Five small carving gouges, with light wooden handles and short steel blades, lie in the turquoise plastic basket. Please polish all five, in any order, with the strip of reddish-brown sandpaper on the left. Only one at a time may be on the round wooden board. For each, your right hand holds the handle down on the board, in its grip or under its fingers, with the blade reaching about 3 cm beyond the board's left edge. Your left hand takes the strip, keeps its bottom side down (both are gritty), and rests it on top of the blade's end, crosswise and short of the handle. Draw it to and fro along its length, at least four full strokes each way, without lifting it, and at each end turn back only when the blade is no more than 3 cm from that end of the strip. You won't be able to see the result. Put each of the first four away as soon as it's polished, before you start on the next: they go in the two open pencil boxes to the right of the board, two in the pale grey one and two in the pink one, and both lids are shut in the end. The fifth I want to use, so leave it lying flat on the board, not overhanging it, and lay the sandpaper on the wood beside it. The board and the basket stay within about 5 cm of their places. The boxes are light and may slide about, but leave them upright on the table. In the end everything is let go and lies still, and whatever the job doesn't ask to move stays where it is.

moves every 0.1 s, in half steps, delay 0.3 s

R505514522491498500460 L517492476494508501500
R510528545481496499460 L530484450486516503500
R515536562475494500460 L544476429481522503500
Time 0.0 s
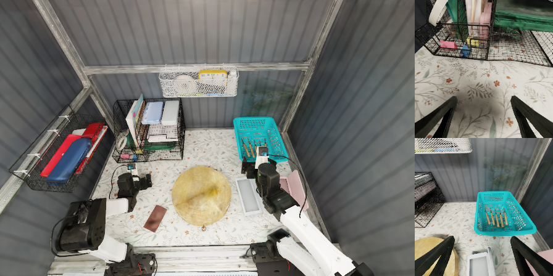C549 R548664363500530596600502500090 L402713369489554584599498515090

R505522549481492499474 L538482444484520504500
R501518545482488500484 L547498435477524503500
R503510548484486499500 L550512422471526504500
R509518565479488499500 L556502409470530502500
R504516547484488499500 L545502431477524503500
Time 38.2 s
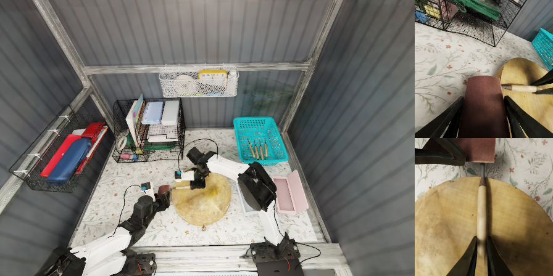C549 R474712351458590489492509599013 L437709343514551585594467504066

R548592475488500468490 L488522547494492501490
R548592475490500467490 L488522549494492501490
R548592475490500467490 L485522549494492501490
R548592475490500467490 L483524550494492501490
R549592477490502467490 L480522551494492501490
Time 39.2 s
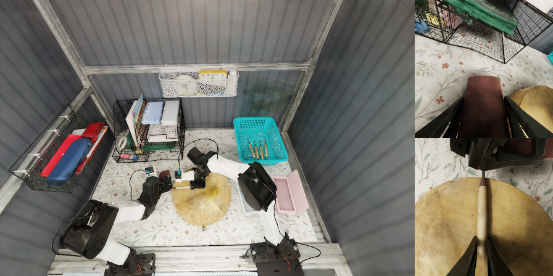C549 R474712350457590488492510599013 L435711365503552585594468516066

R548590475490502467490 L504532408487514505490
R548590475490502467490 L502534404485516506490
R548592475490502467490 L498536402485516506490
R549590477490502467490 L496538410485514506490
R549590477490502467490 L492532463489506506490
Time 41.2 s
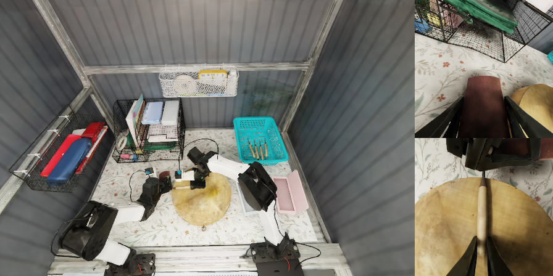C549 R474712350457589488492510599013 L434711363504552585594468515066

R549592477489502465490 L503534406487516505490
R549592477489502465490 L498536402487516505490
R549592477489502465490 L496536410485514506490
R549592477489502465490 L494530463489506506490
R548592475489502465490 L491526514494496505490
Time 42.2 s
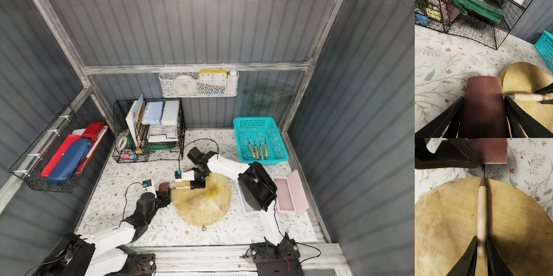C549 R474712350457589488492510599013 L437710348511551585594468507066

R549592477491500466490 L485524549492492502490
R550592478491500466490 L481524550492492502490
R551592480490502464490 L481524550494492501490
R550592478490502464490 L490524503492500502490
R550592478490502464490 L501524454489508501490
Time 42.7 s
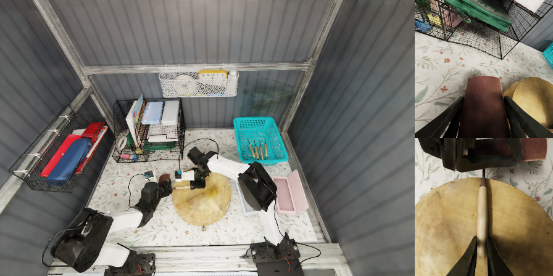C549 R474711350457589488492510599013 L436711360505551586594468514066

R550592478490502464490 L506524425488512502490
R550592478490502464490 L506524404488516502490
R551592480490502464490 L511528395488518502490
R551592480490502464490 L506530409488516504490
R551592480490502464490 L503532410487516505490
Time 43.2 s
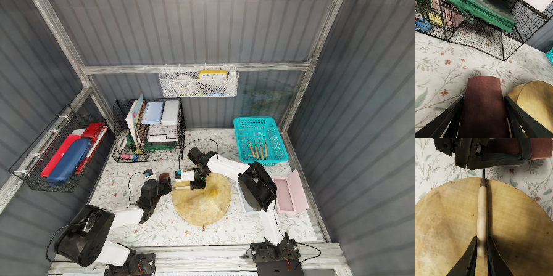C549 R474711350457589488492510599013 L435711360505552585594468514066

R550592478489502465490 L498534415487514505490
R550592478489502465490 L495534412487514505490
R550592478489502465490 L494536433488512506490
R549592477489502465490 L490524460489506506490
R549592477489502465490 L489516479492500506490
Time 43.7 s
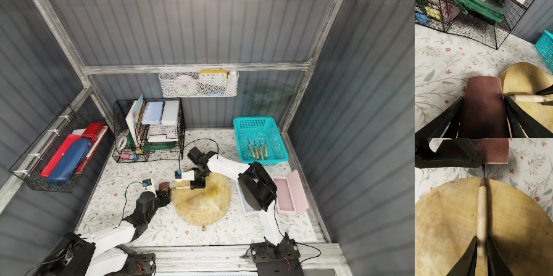C549 R474711350457589488492510599013 L437710346513552585594467506066

R549592477489502465490 L488508486494500505490
R549592477489502465490 L487500493497498504490
R549592477489502465490 L487496498
R549592477489502465490 L489490501502496504490
R549592477489502465490 L491486505
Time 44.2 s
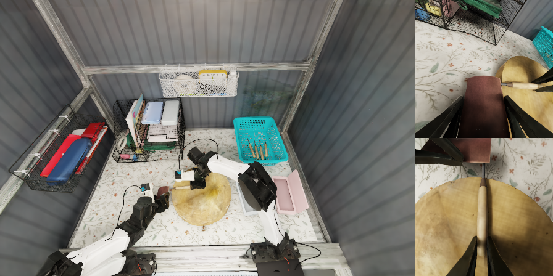C549 R474711350457589488492510599013 L436710341515553583594467504066

R550592478489502465490 L488484506504496503490
R550590478489502465490 L488484506504496503490
R550590478489502465490 L488490504
R550590478489502465490 L488496504
R550590478489502465490 L488500502
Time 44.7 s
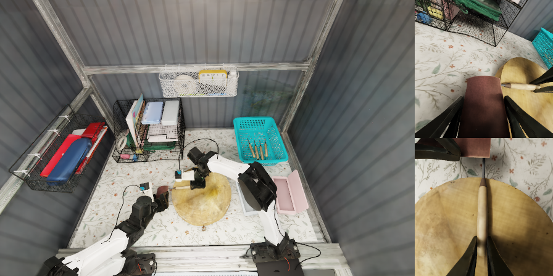C549 R474712350457589488492510599013 L436707341514553584594467504066

R550590478489502465490 L489500501
R550590478490502467490 L489500501
R550590478489502465490 L489500501
R550590478489502465490 L490498503
R550590478489502465490 L494498501
R551590480489502465490
R550590478489502465490
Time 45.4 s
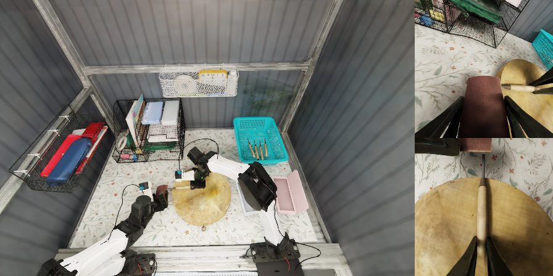C549 R474712351457589488492510599013 L435707341513552584595468505066

R550590478489502465490
R550590478489502465490
R537568485493502474490 L479496502
R526544489495502482490 L454490504499498498490
R512522494497500490490 L439486505
R502502499500500500490 L446490501495506498490
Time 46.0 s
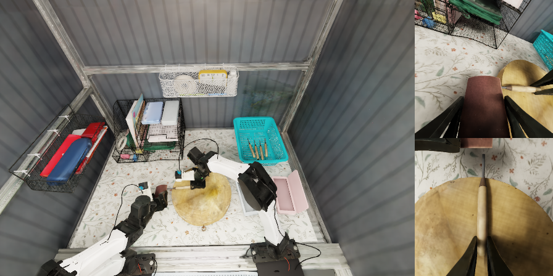C549 R474712351457589488492510599013 L434706341512552585595469506066

R521480496 L478500496493512499490
R541460492 L506504495493516499490
R552446486 L522504495496516497490
R560444485507514496490 L519502497498512496490
R562452481513528495490 L515498499501508497490
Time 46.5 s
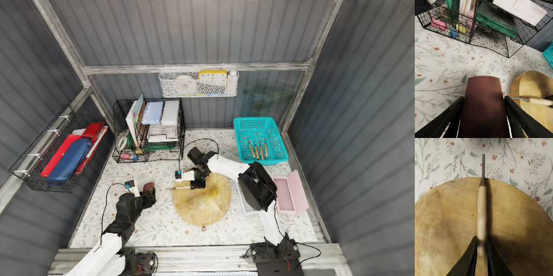C549 R475711350457590487492510599013 L420703343505552585594469513066

R568472471518542491490 L513498500501506497490
R566480479519550490490 L510498502
R562482488525554491490 L507498501
R556482491526556493490 L505498502
R555482489528556492490 L504498500
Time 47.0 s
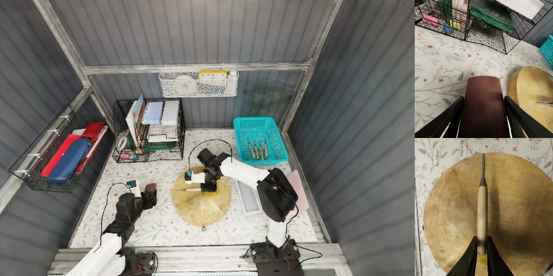C549 R490704343463593494505508600013 L422704342509553584595469509066

R556482491528558492490
R559482492528558492490
R562484490528560492490
R564484489528560492490
R570486486528560492490
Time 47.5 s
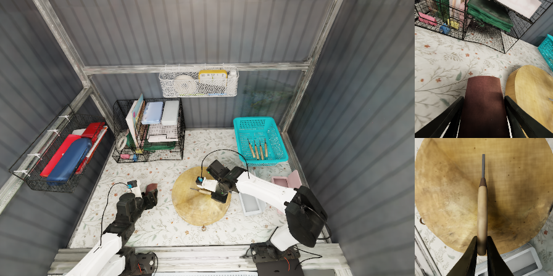C549 R505703335474595515534495594013 L423704342511553584595468508066

R574488486527560491490
R578490486526562489490
R579496492526562489490
R583500495526562489490
R585508503528562488490
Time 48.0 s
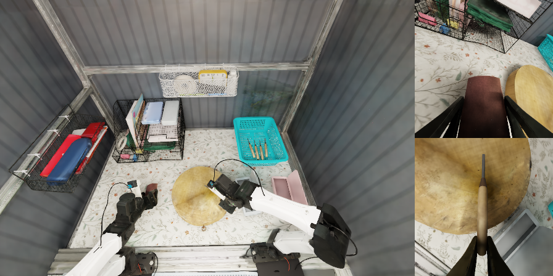C549 R518701329488593534560480577013 L423704342511553584595468508066

R584510506528562488490
R577512514528558490490
R567512517527552491490
R556508520526544493490
R535500520523530497490
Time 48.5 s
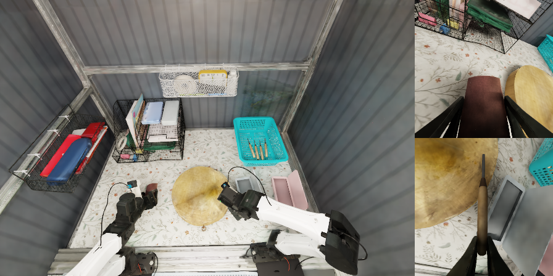C549 R534704326510590543580466550013 L423704342511553584594468508066

R531500520521526496490
R528500519521524496490
R529502521518522495490
R526502520518520495490
R522502520518518495490
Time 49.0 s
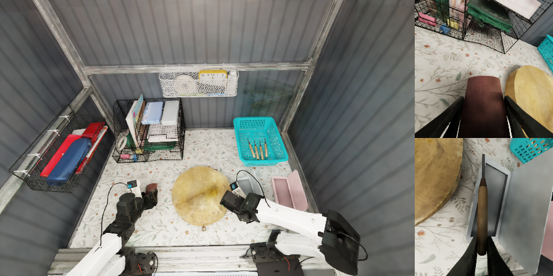C549 R542707326523586547586460532013 L423704342511553584594468508066

R519502519516518496490
R519502519516518496490
R517500520516516496490
R512498519516512496490
R508496519514508497490
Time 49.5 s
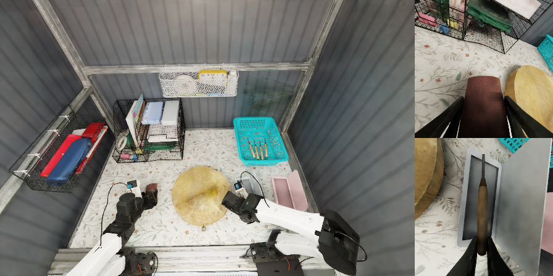C549 R546709326529583547587457522013 L423704342511553584594468508066

R505494518512506498490
R504494516512506498490
R504494516512504498490
R504494516512504498490
R503494514511504499490
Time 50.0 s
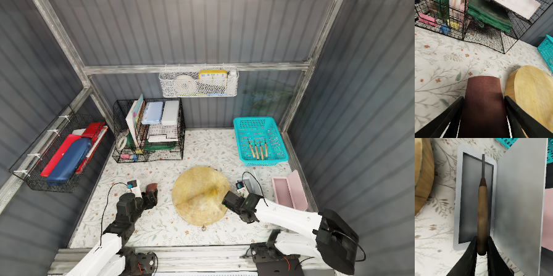C549 R547710327532583547588456518013 L423704342511552584594468508066

R503496510508502498490
R501498506
hold
hold
hold
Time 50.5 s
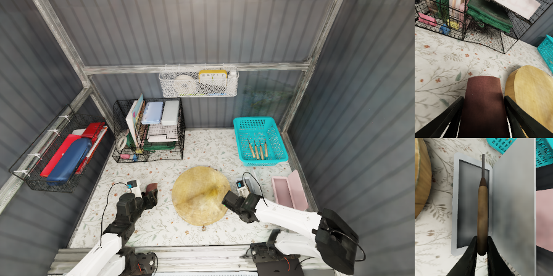C549 R548709329533580550588454514013 L423704342511552584594468508066

hold
R504512498
R505522497
R508530498
R506530503
R505530506
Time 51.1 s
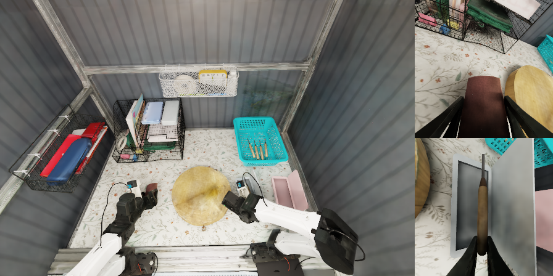C549 R548710329534579551588454514013 L423704342511552584594468508066

R504528507
R501528506
R501528506
R497520508
R495510507
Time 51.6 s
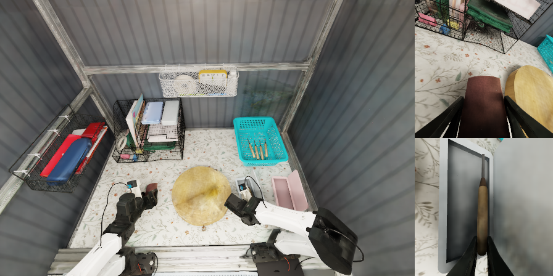C549 R551716328535579550588453512013 L423704342511552584594468508066

R495504503497498504514
R496502500496498502513
R496502497496498502511
R495504496494496501500
R495504496494496501500
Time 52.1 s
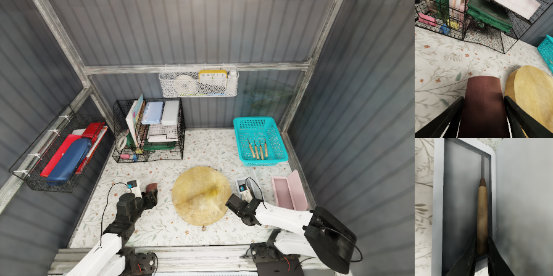C549 R552719329535578552588454511019 L423704342511552584594468508066

R495504496495498503500
R486476494
R476448492
R466414495
R462392500501502506500
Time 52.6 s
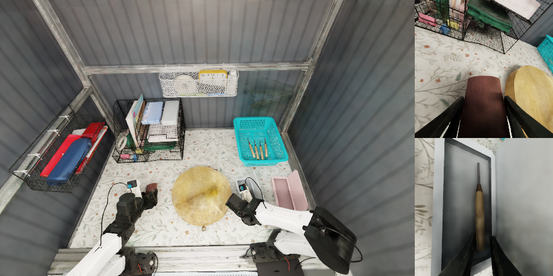C549 R552719330535579551588453513025 L423704342511552584594468508066

R464378505500504509500
R469370510497506511500
R488396529496506509500
R507426548493506508500
R523458560491504505500
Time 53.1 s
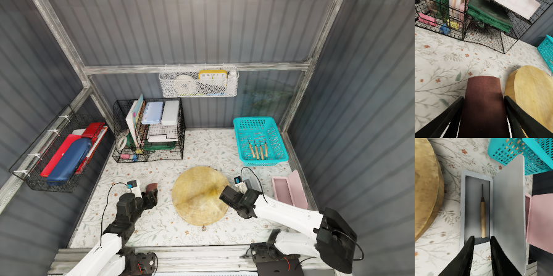C549 R543701332529581551590459514025 L423704342511552584594468508066

R522476572491498505500
R513482581496492509500
R510486592499492512500
R499486575503490510500
R497484581506490512500
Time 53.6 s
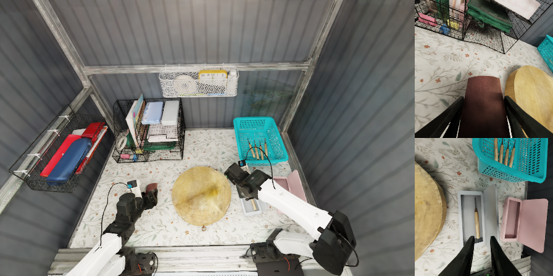C549 R546690342527585544593466509025 L423704342511552584594468508066

R500482586506490512500
R508482602507496514500
R502482585508496511500
R502482585509494513500
R505482588509494513500
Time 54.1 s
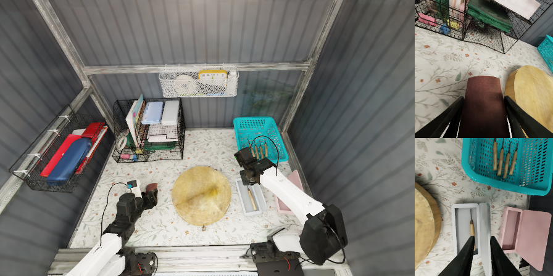C549 R550690355522589540595471511025 L423704342511552584594468508066

R515480603507496514500
R508482584508496511500
R507482582508496511500
R511484585508496511500
R518484599506498512500
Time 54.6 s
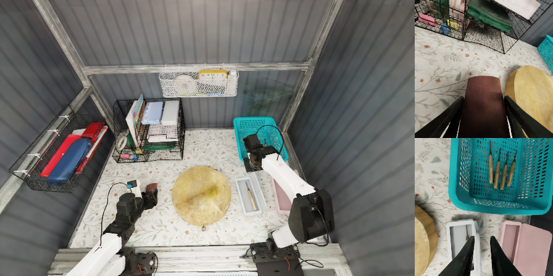C549 R554690370517590539597478510025 L423704342511552584594468508066

R515486580507498510500
R512492579507496510500
R512496579506496511500
R521500595505498513500
R517500575504500512500
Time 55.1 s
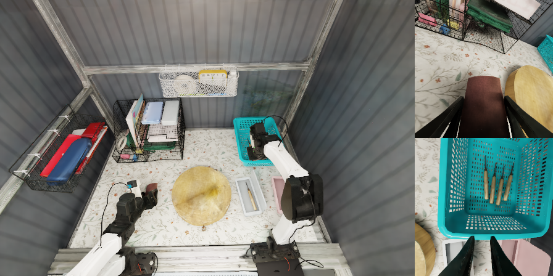C549 R559690384511591539598484510025 L423704342511552584594468508066

R509520561504500512500
R502538555502498512500
R502550564502498512500
R503540562506500511500
R500532552507500510500
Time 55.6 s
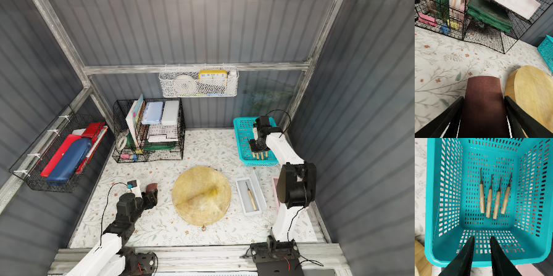C549 R563693396506592538599490509025 L423704342511552584594468508066

R495522543511500508500
R493522542511500508500
R495526539510500506500
R497528533507502505500
R499524528507502505500
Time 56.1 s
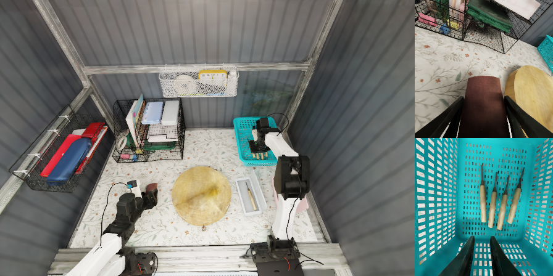C549 R564703402501594535600496509025 L423704342511552584594468508066

R499522523505502506500
R499524521505502504500
R500526518
R499530516
R498524514
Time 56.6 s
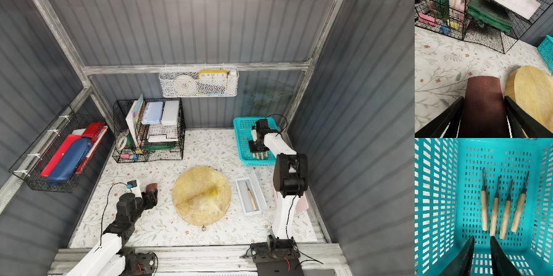C549 R563706405499593537600498509025 L423704342511552584594468508066

R500518513
R499512512
R499510512
R498510510
R498512510
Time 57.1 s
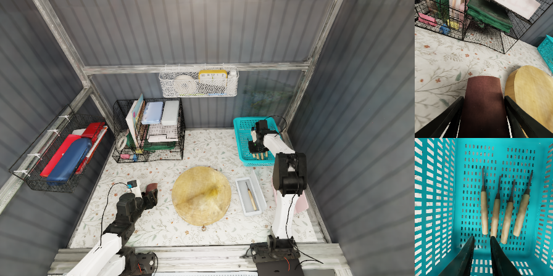C549 R563709406498593537600498509025 L423704342511552584594468508066

R499510507
R500508504
R499504503
hold
hold
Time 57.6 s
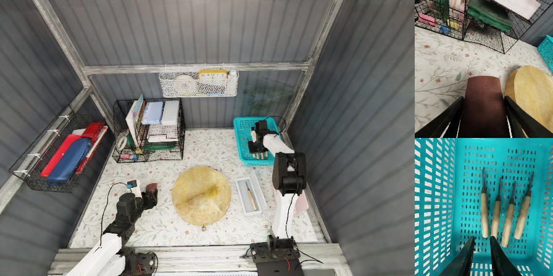C549 R563710407498592538600499509025 L423704342511552584594468508066

hold
hold
R502518499499494503500
R504530500499490503500
R504538500498488501500
R504534503500490500500
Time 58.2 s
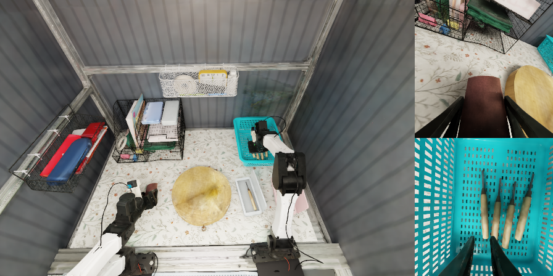C549 R563711408498592539600499508025 L423704342511552584594468508066

R498524505504492498500
R497516506504492498500
R497508508504494498500
R497508506504494498500
R497512504
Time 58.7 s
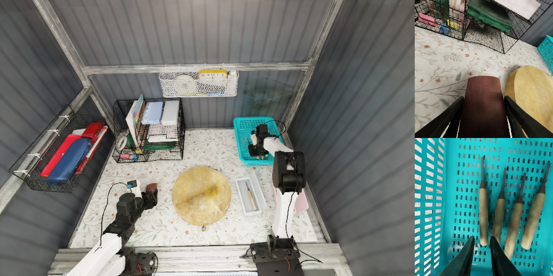C549 R564718407495593537599501511025 L423704342511552584594468508066

R497514504
R497516504
R497510504
R498504501
hold
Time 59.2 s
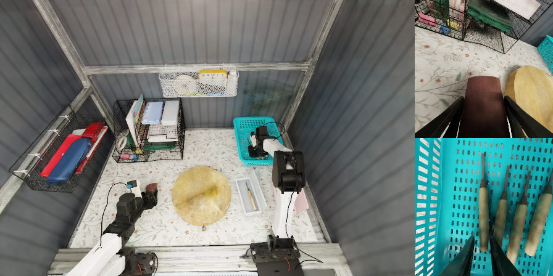C549 R564720407495592538599500512025 L423704342511552584594468508066

hold
hold
hold
R498498501500498500475
R498498501500498500475
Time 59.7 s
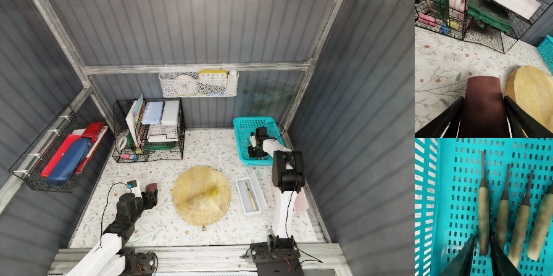C549 R564721407495592538599500512025 L423704342511552584594468508066

R498498501500498500487
R498498501500500500487
R498498501500500500487
R501470497
R503440494
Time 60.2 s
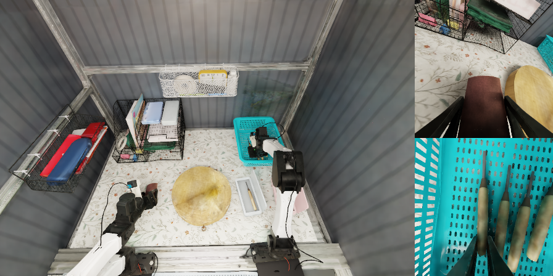C549 R564721407495592538599500513014 L423704342511552584594468508066

R505410493
R508384494
R510362497507500501490
R511354494509500500490
R513360482507496501490
R514370470504490500490
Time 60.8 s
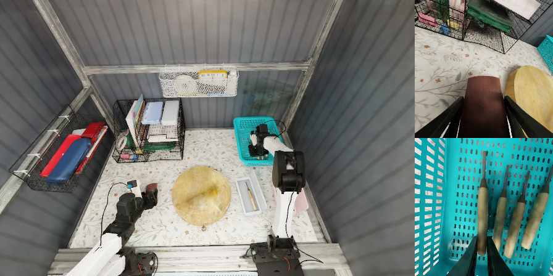C549 R564715406495594535599501514014 L423704342511552584594468508066

R514378461502486499490
R498386449502474499490
R481392438503464501490
R475414443503468501490
R454434447504466503490
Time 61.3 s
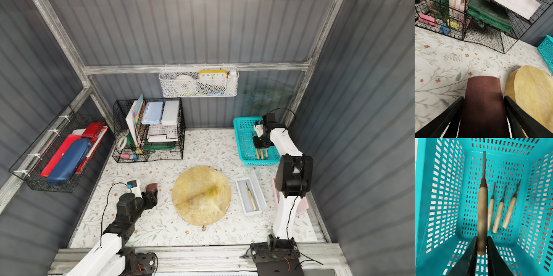C549 R567696404493593536598500518014 L423704342511552584594468508066

R435454453504464503490
R428466452504464503490
R412474449504462503490
R410478448504464503490
R410476450505464502490
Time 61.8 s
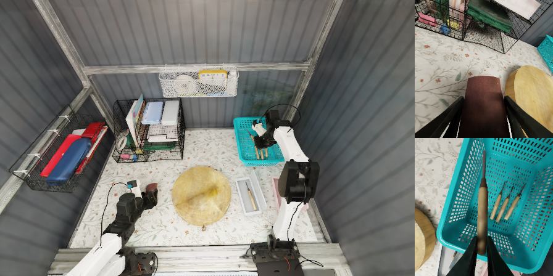C549 R562687396486593533593501536014 L423704342511552584594468508066

R410476453506464503490
R411476456508464503490
R411476456509466504490
R411476456509466504490
R411476456507466505490
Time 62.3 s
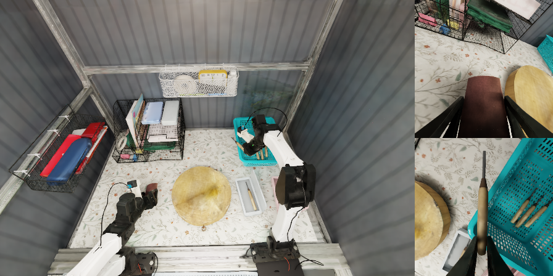C549 R545688387478594527582503557014 L423704342511552584594468508066

R411476459507466505490
R412476458507466505490
R413478455507466505490
R412480453505466506490
R415482454505466506490
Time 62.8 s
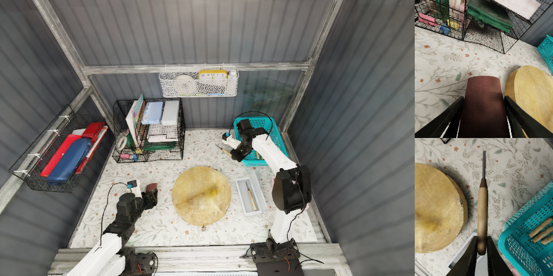C549 R527689379472594521567504574014 L423704342511552584594468508066

R413482455505466506490
R413486455505466506490
R411490456504464507490
R411494459503464505490
R415496463503466505490
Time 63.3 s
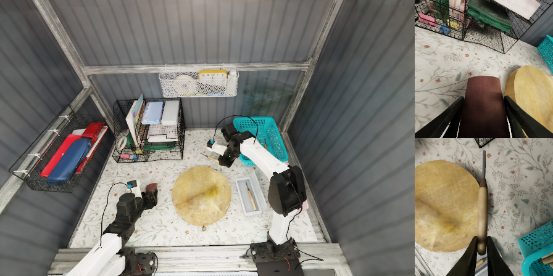C549 R511689371467593514549504587014 L423704342511552584594468508066

R416502465503466505490
R415506463501464506490
R422504468502468508490
R425516469502468508490
R428524466502468508490
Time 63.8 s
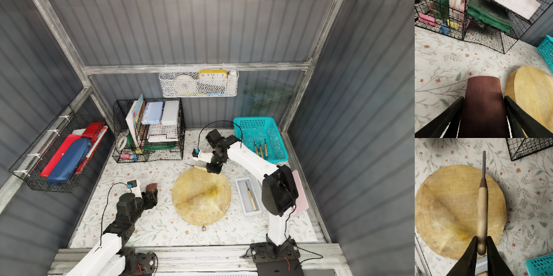C549 R495692362464593506528505596013 L423704342511552584594468508066

R425532465504466507490
R429546463501466506490
R434554465501466506490
R448548471501472506490
R467548479500480504490
